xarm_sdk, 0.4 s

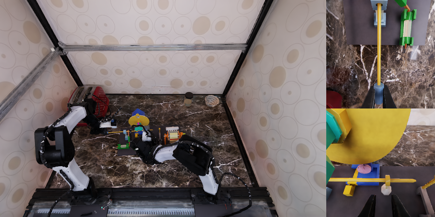R 320 37 76, 89 7 -46, 8 -100 -2, 22. L 327 290 108, 2 -25 -97, -100 -7 0, 12. Camera -127 -56 885, 64 -1 -77, -1 -100 0
right.set_servo_cartesian([320.0, 37.4, 75.7, -178.1, -62.9, 2.6])
right.set_gripper_position(198)
left.set_servo_cartesian([327.1, 290.4, 108.0, 179.9, -14.7, -85.9])
left.set_gripper_position(111)

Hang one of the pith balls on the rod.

right.set_servo_cartesian([318.5, 33.1, 76.3, -179.1, -62.4, 2.8])
right.set_gripper_position(199)
left.set_gripper_position(0)
